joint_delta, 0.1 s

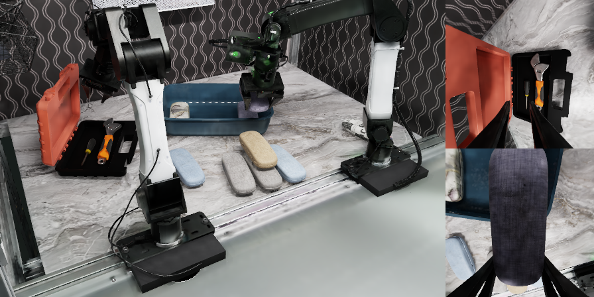R joints 54 97 79 -65 18 73, 236 -69 142, 30 -10 -95, -34 -94 -1, 60. L joints -4 103 86 -46 -12 31, 440 313 165, 46 19 -87, -44 -81 -40, 34. Camera -608 517 667, 73 -41 -55, -48 -87 1

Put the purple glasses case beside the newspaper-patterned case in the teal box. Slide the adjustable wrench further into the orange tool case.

R452581580496494489460 L521559529449569483501
